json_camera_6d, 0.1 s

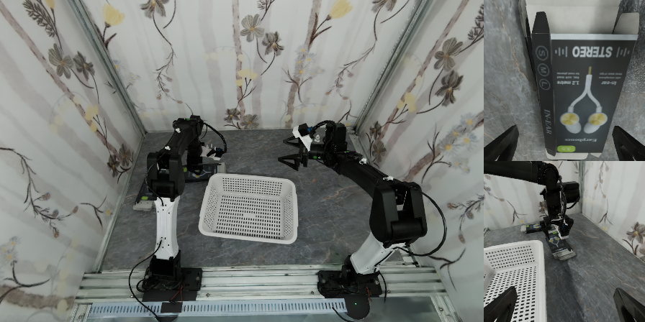R 160 -40 848, -93 -7 36, 30 -70 64, 95. L -197 15 1032, 2 60 80, 6 80 -60, 95. Camera 883, -2 -61 -79
{"right": {"position": [0.160, -0.040, 0.848], "rotation": [-0.213, -0.709, -0.672, 0.303, -0.702, 0.644], "gripper": 0.095}, "left": {"position": [-0.197, 0.015, 1.032], "rotation": [0.998, -0.059, 0.024, 0.062, 0.798, -0.600], "gripper": 0.095}}

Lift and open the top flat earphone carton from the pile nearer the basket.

{"right": {"position": [0.155, -0.040, 0.845], "rotation": [-0.210, -0.706, -0.676, 0.276, -0.706, 0.652], "gripper": 0.095}, "left": {"position": [-0.195, 0.025, 1.029], "rotation": [0.999, -0.040, 0.022, 0.044, 0.770, -0.637], "gripper": 0.095}}
